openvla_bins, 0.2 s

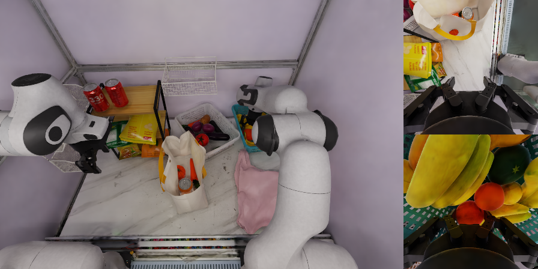R 283 -13 1079, -10 82 56, 77 42 -48, 69. L -351 91 635, 2 63 77, 0 77 -63, 76. Camera 881, -2 -63 -77

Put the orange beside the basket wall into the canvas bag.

126 110 110 128 128 128 88 128 128 128 128 128 128 230
